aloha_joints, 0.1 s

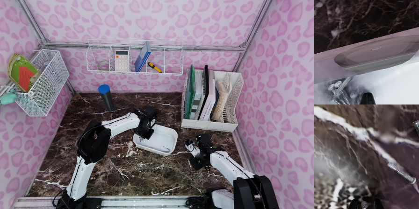R joints 7 69 28 -35 -3 -23, 201 -268 15, 21 8 -98, 50 -86 3, 18. L joints -41 129 99 -50 -2 -7, 360 10 17, 13 -8 -99, -54 -84 -1, 0. Camera -107 -46 876, 64 -1 -77, -1 -100 1
[-0.707, 2.250, 1.723, -0.881, -0.029, -0.123, 0.00, 0.128, 1.212, 0.481, -0.617, -0.053, -0.394, 0.20]

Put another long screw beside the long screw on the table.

[-0.707, 2.251, 1.741, -0.911, -0.027, -0.123, 0.00, 0.129, 1.198, 0.491, -0.640, -0.053, -0.393, 0.20]
